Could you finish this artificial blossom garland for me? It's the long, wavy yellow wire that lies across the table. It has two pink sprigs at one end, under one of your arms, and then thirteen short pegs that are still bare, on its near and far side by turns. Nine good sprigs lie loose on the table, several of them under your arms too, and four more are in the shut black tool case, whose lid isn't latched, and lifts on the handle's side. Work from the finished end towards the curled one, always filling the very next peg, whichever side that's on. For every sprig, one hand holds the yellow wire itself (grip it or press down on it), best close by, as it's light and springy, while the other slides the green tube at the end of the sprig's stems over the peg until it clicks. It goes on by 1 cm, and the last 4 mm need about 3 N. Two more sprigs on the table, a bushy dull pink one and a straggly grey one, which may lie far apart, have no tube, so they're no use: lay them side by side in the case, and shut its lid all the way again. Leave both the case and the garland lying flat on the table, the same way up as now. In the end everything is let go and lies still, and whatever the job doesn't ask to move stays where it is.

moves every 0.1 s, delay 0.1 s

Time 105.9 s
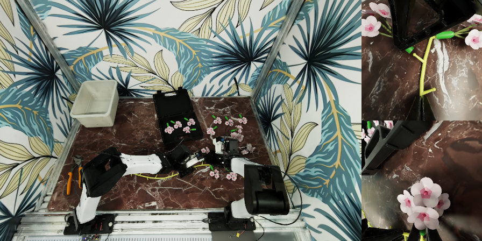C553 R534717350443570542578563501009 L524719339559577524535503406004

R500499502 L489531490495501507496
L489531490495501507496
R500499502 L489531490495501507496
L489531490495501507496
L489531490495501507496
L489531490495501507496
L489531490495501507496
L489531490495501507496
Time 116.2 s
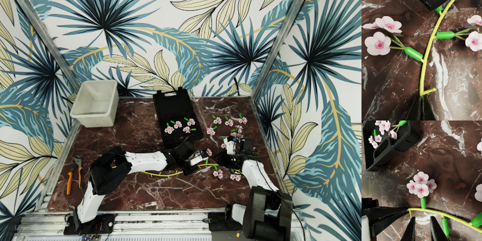C553 R548705345449573544582557501020 L529719340559578520531501405004

R526496490493492493500 L514494505502503495496
R527501492492492491500 L514494505502503495496
R529503494492492489500 L513496504502502495516
R530503496493492488500 L510496503502501495516
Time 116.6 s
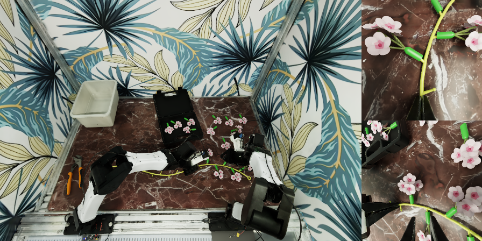C553 R558703345454580539587548504020 L530719340560578519529501404006

R532503505493492485500 L508488503502500496513
R533503514493491482500 L506481505503499496500
R526503514493493485500 L506479505503499496500
R517504516494494486500 L505469505503499496500
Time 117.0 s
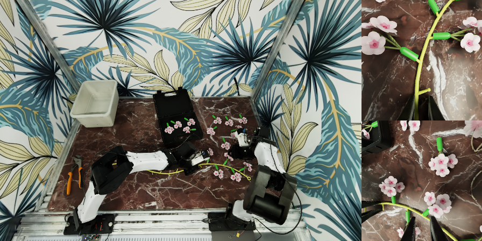C553 R568703350464586535593536508020 L531719340561577518528500404019

R506504517494494488500 L505460505503499496500
R502504522494494488500 L495456502503498497507
R503503526495496488500 L485453498503497497507
R503505524496498489500 L474456495504496497516
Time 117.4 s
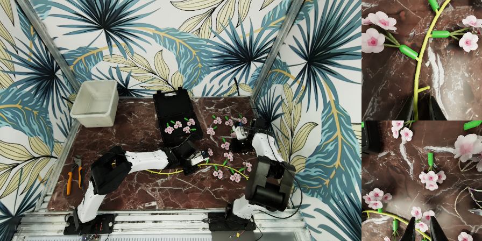C553 R569703359475592531596521516020 L528716339557580516528499404025

R503507522497499491500 L465466492503495498513
R503509520497500492500 L464477492503495500507
R503509521497500492500 L463483493503494501513
R502508521498500493500 L465484496503493500513
